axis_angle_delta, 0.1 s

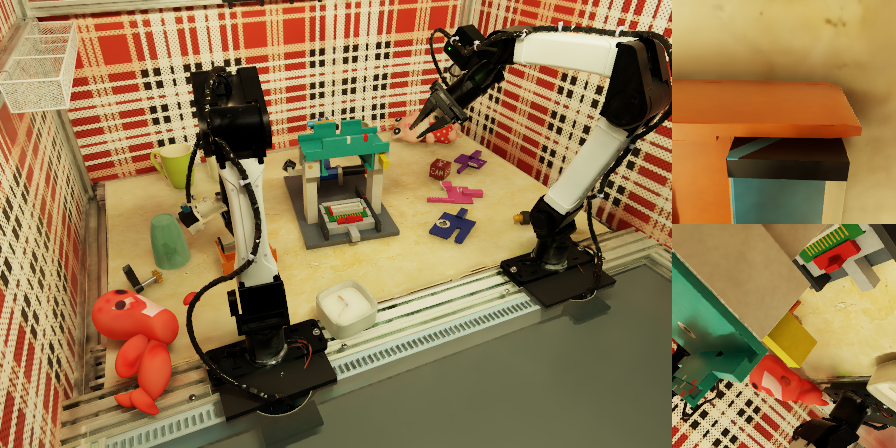R 250 -115 246, 16 74 -65, -70 -38 -60, 17. L 303 278 44, 0 4 -100, 100 5 1, 30. Camera -517 394 640, 75 -32 -58, -39 -92 0

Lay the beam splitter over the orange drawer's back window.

right position: 0.0 0.0 0.0; rotation: 0.29 -0.88 0.38 0.1; gripper: 1.6
left position: 0.1 -0.1 -0.8; rotation: 0.25 0.91 -0.33 0.5; gripper: 2.6
